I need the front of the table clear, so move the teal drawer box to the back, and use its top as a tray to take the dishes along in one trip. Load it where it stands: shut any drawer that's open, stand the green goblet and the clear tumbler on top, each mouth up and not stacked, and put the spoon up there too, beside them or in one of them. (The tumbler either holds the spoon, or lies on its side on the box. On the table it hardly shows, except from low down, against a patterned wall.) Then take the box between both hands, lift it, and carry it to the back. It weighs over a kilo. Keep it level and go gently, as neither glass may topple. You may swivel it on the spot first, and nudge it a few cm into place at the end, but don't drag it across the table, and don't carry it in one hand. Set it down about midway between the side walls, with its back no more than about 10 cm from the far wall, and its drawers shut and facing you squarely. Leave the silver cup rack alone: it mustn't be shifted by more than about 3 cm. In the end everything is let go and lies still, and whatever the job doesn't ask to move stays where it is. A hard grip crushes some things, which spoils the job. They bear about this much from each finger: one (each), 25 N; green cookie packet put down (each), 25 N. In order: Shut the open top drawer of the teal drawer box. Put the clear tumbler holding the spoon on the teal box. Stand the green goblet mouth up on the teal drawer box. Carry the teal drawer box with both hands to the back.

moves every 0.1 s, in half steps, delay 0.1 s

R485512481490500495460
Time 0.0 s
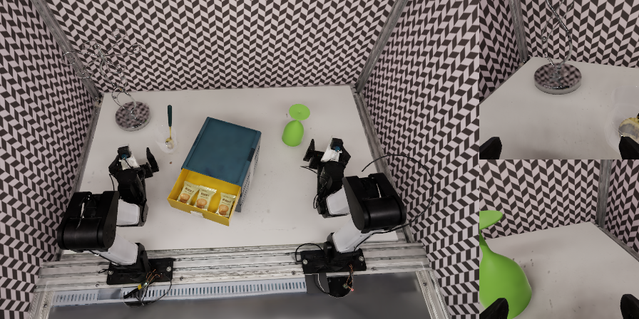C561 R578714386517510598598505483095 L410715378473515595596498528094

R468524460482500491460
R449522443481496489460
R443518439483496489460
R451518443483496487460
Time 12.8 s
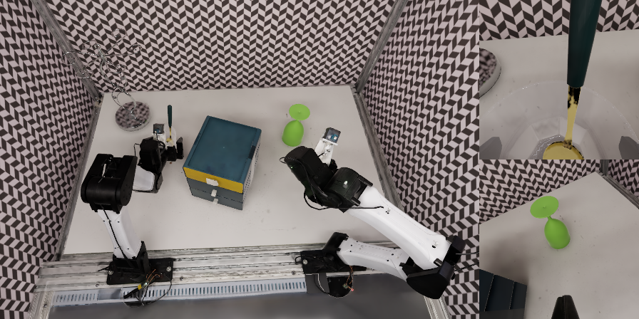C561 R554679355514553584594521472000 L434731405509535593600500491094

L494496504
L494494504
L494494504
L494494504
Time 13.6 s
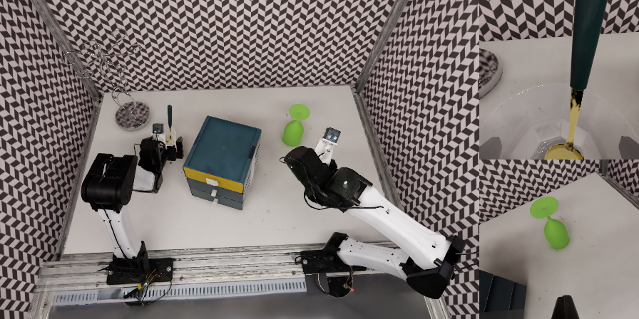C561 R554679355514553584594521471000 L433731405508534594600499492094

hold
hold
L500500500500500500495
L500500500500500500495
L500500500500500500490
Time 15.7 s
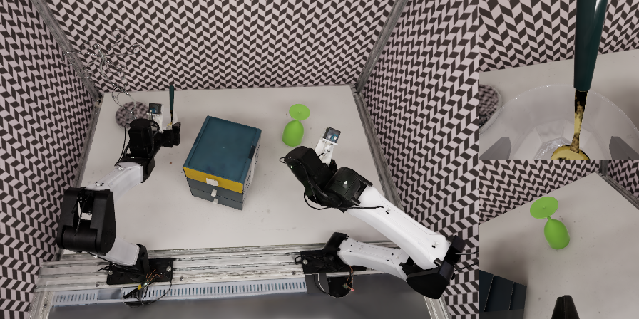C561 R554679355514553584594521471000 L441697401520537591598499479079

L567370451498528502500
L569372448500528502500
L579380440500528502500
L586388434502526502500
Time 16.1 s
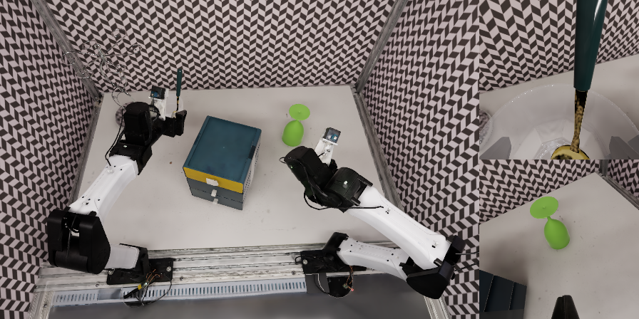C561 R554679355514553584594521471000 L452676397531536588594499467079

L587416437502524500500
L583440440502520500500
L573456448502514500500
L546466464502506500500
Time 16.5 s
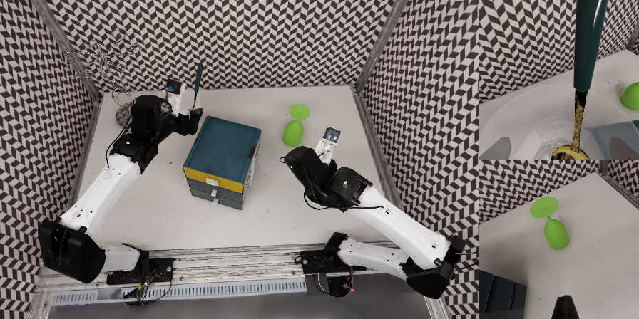C561 R554679355514553584594521471000 L468667389543536583589500454079

L546462466506506498500
L552460469508508496500
L568458464510512495500
L560458469508512494500
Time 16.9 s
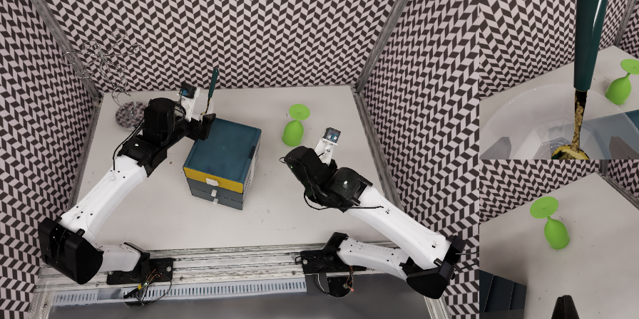C561 R554679355514553584594521471000 L478666384548537580586500449079

L555474477508512492500
L553488483508510492500
L543492488508508494500
L530510494508506494500
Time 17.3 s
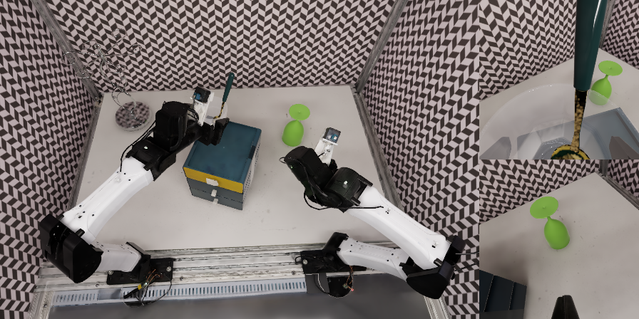C561 R554679355514553584594521471000 L487665380554535577582499443079

L510522503506502496500
L502528504506502496500
L500522504506502496500
L500510502506502496500
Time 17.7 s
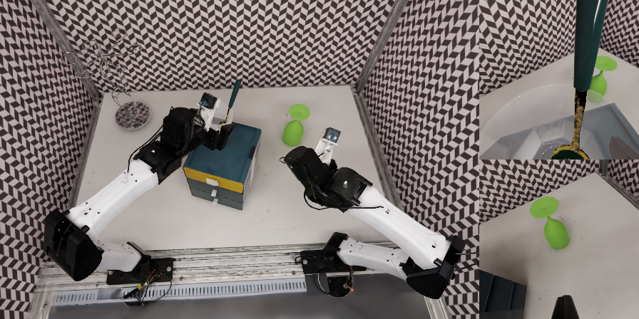C561 R554679355514553584594521471000 L489672380554536576581499442079

L502504502506502496500
L500502504506502496500
L500506502
L498510502
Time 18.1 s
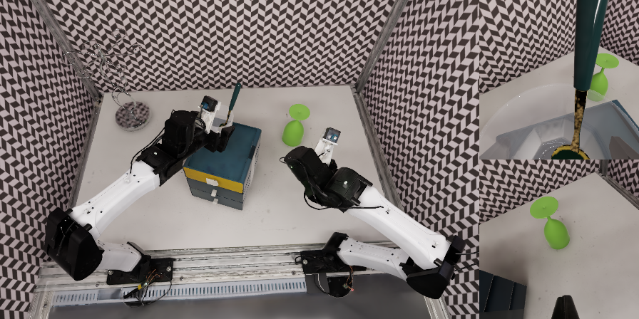C561 R554679355514553584594521471000 L489674381554536576581499442079

L498512502504502498500
L498504502
hold
hold
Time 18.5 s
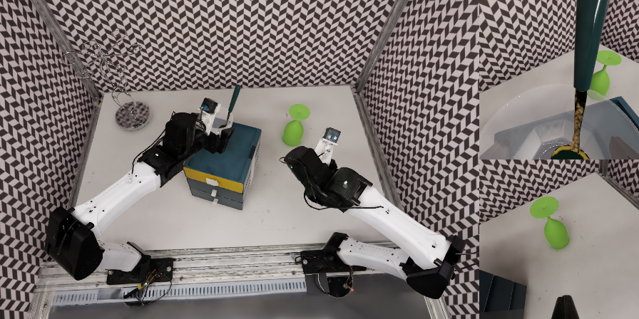C561 R554679355514553584594521471000 L488676381554536576582499442079

hold
L500496498
L500496496
L500496496
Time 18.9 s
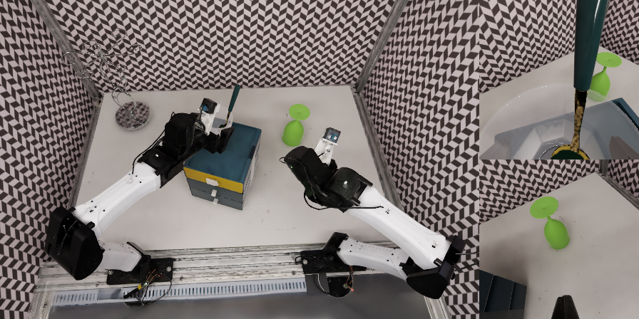C561 R554679355514553584594521471000 L488676382555534576581499442079

L500496496
L500496496
L500496496
L498496498
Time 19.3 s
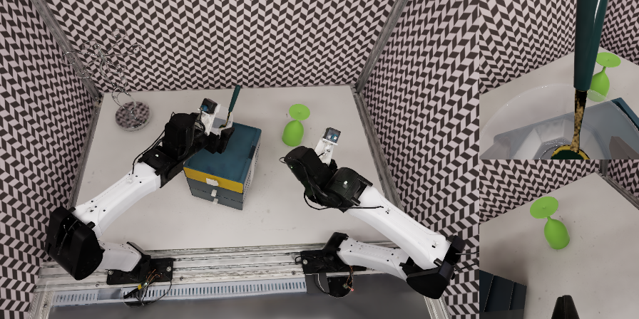C561 R554679355514553584594521471000 L489676381555534576581499441079

L498498498
L498498498
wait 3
R488500531512500497540 L498498500500498500517
R477498565524500495540 L500498500500498500517
R477518591531500490540 L500500500500498500511
R483528603533502486540 L500504502
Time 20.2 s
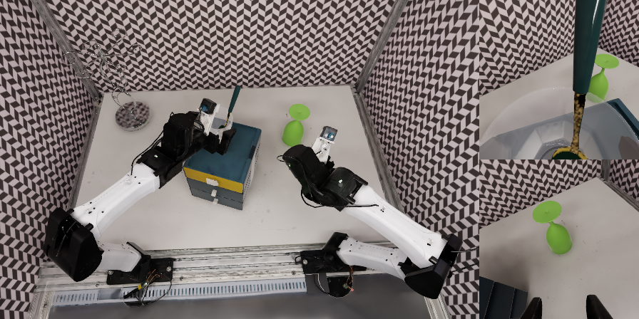C561 R553682362516548586594519472047 L488674381556533576581500441094

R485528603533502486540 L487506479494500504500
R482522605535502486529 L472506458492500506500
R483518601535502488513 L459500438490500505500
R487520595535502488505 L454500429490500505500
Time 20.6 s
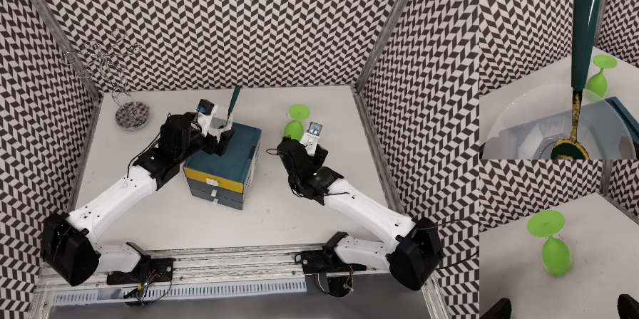C561 R552694377524538589595510470094 L485672376556532577581500441094

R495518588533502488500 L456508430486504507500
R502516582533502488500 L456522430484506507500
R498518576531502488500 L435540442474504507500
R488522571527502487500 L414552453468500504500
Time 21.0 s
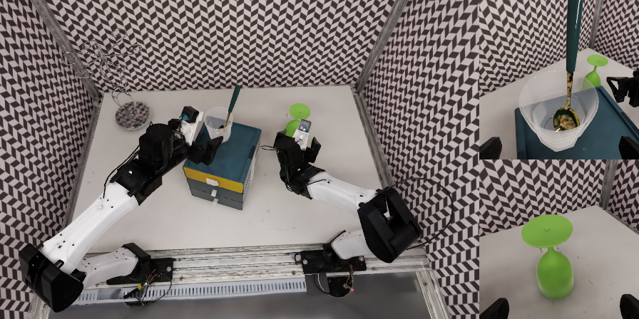C561 R553703389530527591595503468094 L477667366557531576581498441094

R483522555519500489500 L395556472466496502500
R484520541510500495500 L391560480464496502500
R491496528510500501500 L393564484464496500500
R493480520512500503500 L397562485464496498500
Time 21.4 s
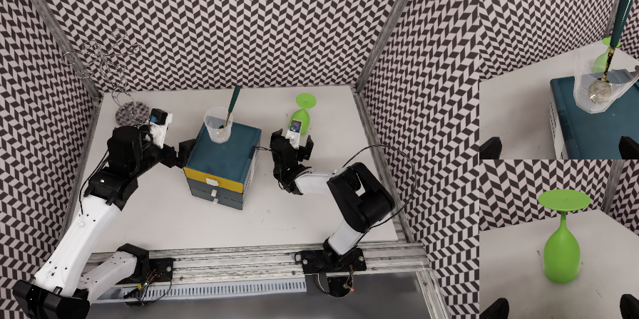C561 R551712395532524592595496468094 L455670366548539579587492451094

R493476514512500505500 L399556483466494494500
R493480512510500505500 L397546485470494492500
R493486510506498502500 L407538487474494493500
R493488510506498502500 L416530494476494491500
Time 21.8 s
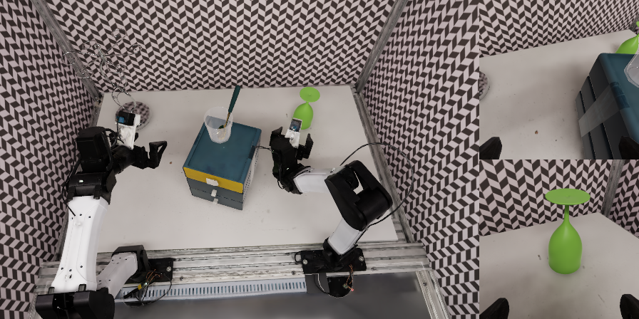C561 R551710396532521592594498467094 L432677366538548579592485465094

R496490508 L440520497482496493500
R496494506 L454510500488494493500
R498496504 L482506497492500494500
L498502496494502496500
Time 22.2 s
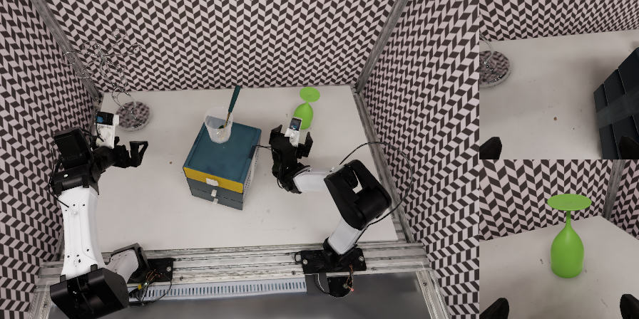C561 R551709397532520593595499467094 L422679366533552579594482473094

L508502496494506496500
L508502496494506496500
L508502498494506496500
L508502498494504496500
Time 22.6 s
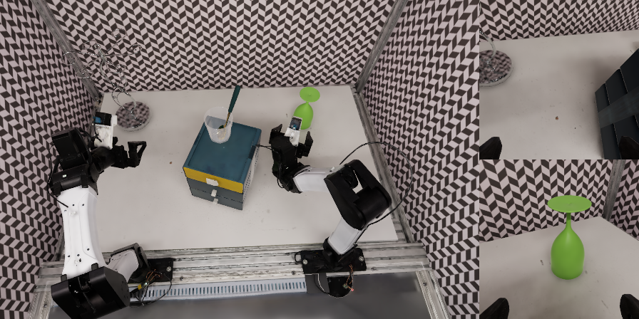C561 R550708397532519593595500468094 L422679366534552578594481472094

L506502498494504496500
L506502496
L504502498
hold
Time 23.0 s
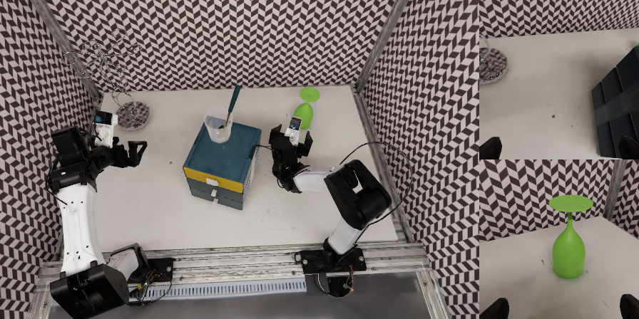C561 R550709397531520593595500468094 L423679366536553577593479471094

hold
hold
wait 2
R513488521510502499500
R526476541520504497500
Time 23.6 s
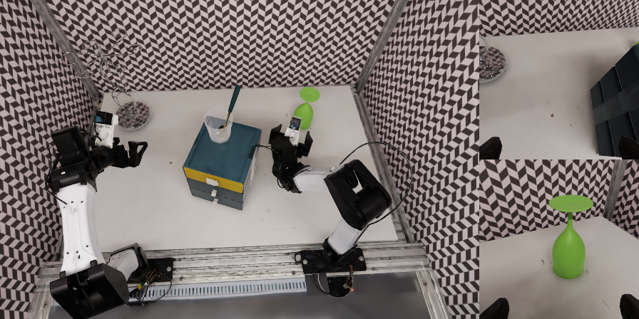C561 R551708398531519593595500468094 L423680366536553577593479471094

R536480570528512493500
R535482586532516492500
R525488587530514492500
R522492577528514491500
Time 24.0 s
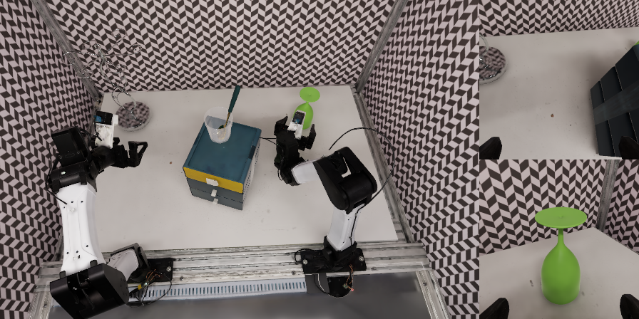C561 R557711411540509591592498460094 L423680366536553577593479471094

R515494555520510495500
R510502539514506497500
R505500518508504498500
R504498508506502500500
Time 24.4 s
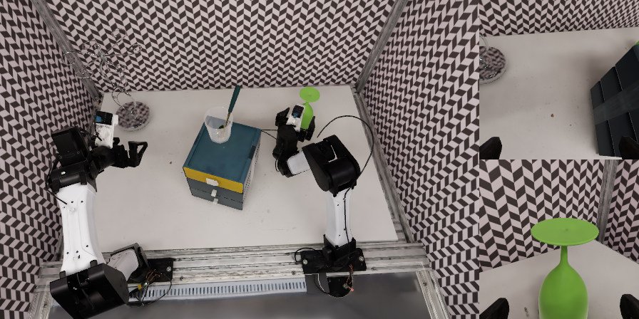C561 R559712419544501590590499456094 L423680366536553577593479471094

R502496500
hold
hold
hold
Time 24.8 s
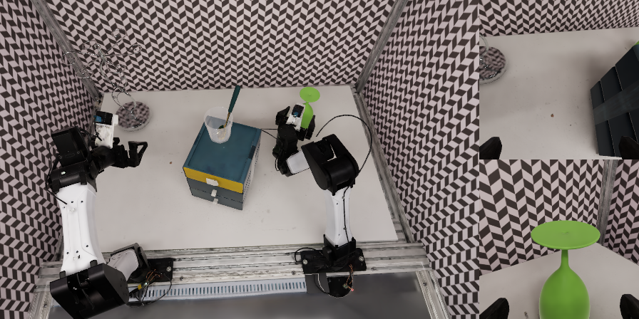C561 R559712419544500590590499456094 L423680366536553577593479471094

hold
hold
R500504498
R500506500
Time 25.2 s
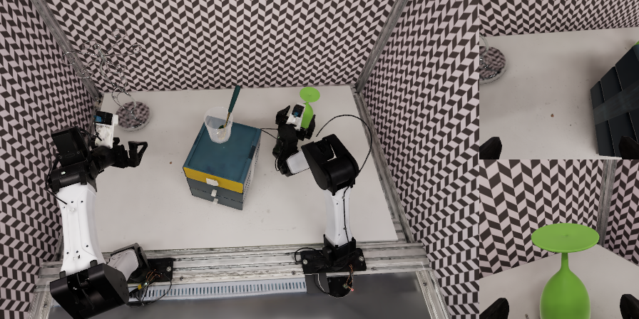C561 R559711419544499590590500456094 L423680366536553577593479471094

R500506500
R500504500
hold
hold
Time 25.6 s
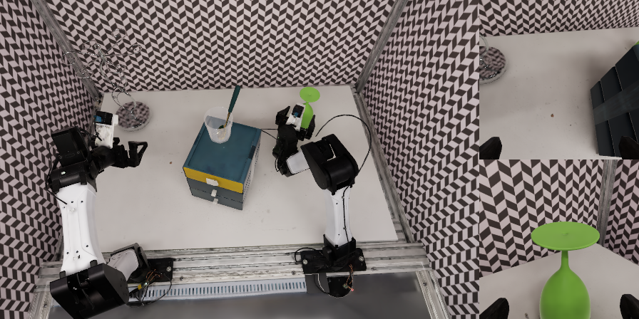C561 R559711419544499590590500456094 L423680366536553577593479471094

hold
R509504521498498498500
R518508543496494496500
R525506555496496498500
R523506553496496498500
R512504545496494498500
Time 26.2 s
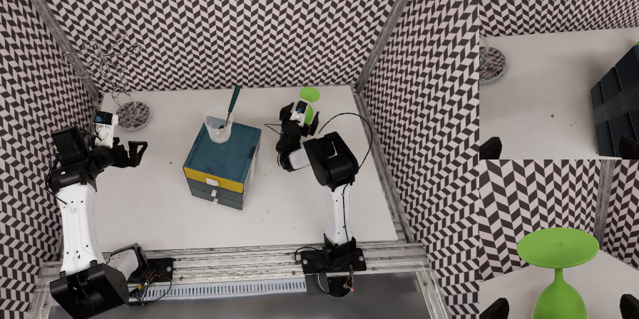C561 R565711426547499589589500453094 L423680366536553577593479471094

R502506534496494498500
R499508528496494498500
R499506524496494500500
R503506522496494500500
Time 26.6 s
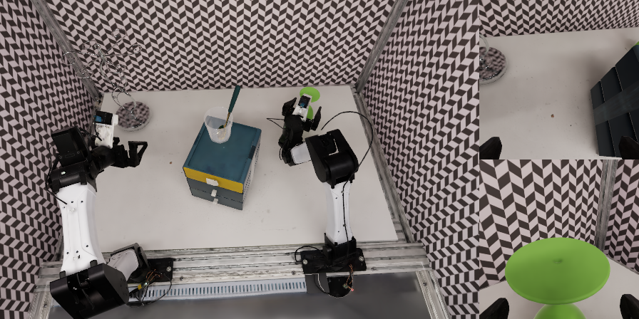C561 R566711430546498589589500454094 L423680366536553577593479471094

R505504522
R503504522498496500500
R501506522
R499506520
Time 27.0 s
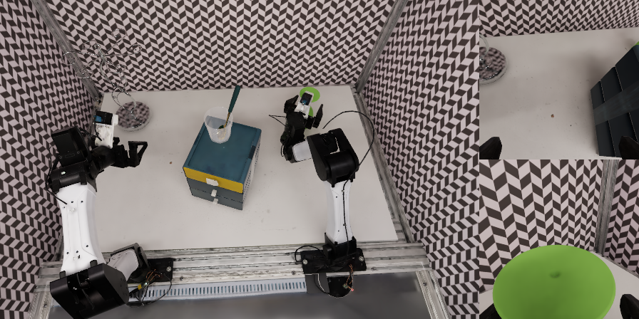C561 R568711432546498589589500454094 L423680366536553577593479471094

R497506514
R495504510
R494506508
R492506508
